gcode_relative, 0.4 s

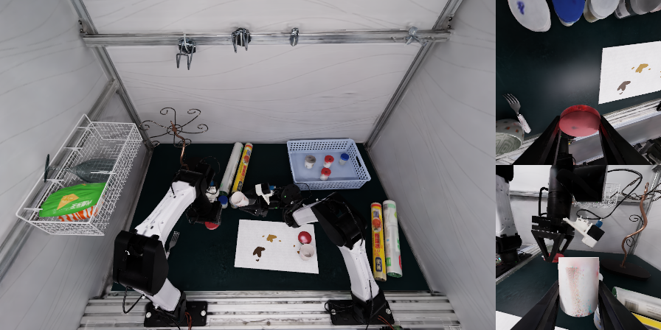R 344 85 140, -7 99 10, 100 6 6, 45. L 272 196 129, -7 -18 -98, -18 -96 19, 52. Camera -83 62 905, 62 0 -78, -1 -100 -1

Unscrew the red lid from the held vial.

T1 G91 G1 X0.0 Y0.0 Z0.0 A-0.1 B0.1 C0.0 S31.8
T2 G91 G1 X-12.3 Y15.8 Z-60.9 A4.9 B-1.2 C-10.5 S44.9
